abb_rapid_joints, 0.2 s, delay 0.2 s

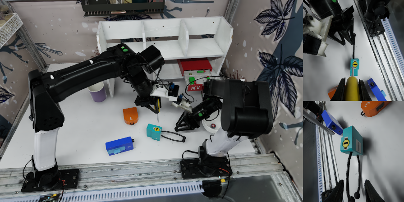R joints -10 82 41 -70 -44 -75, 155 -212 84, -13 74 -66, 81 -30 -50, 33. L joints -61 115 117 -74 20 46, 171 -117 203, -16 -41 -90, -94 34 1, 19. Camera -227 -69 712, 65 -5 -76, -8 -100 -1
T_ROB_R: MoveAbsJ [-9.5,81.7,41.1,-70.4,-44.3,-75.4], vmax, fine, tool0;
T_ROB_R: g_MoveTo 33.1;
T_ROB_L: MoveAbsJ [-60.9,115.2,117.0,-73.6,20.1,46.3], vmax, fine, tool0;
T_ROB_L: g_MoveTo 18.6;

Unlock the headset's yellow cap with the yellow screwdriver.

T_ROB_R: MoveAbsJ [-10.4,83.0,41.1,-74.5,-44.2,-76.6], vmax, fine, tool0;
T_ROB_R: g_MoveTo 32.1;
T_ROB_L: MoveAbsJ [-61.2,116.3,117.9,-76.4,16.9,46.7], vmax, fine, tool0;
T_ROB_L: g_MoveTo 0.0;
